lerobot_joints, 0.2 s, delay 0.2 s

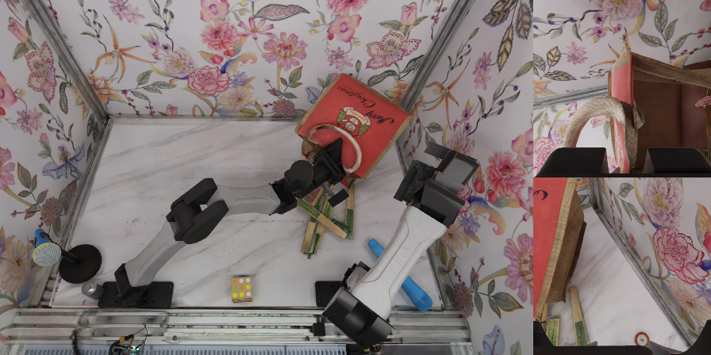R joints -40 52 71 -64 -7 -7, 171 -427 256, 62 -35 -70, -50 -87 0, 53. L joints -62 138 101 45 -8 106, 374 -269 234, 58 -81 13, 29 5 -96, 6. Camera -198 -43 932, 54 -2 -84, -1 -100 2
{"right_j1.pos": -40.2, "right_j2.pos": 52.4, "right_j3.pos": 71.1, "right_j4.pos": -64.2, "right_j5.pos": -7.5, "right_j6.pos": -7.4, "right_grip.pos": 72, "left_j1.pos": -62.2, "left_j2.pos": 138.0, "left_j3.pos": 100.9, "left_j4.pos": 44.7, "left_j5.pos": -7.7, "left_j6.pos": 106.3, "left_grip.pos": 8}

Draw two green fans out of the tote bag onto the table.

{"right_j1.pos": -40.2, "right_j2.pos": 52.4, "right_j3.pos": 71.1, "right_j4.pos": -64.2, "right_j5.pos": -7.5, "right_j6.pos": -7.4, "right_grip.pos": 72, "left_j1.pos": -60.8, "left_j2.pos": 144.9, "left_j3.pos": 108.5, "left_j4.pos": 53.5, "left_j5.pos": -2.4, "left_j6.pos": 107.9, "left_grip.pos": 0}
